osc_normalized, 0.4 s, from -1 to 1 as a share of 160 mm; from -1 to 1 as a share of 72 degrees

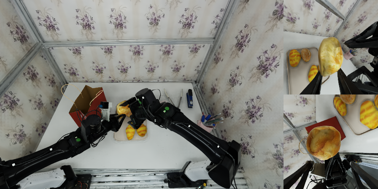R 245 4 284, 37 71 -60, -57 -34 -75, 94. L 258 30 247, 71 -65 -26, -49 -73 48, 31. Camera -136 -67 862, 66 -1 -75, -2 -100 0

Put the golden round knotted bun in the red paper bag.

[0.275, 0.034, -0.205, -0.093, -0.074, 0.160, -0.99, 0.011, 0.175, 0.544, 0.098, -0.092, 0.020, 0.57]
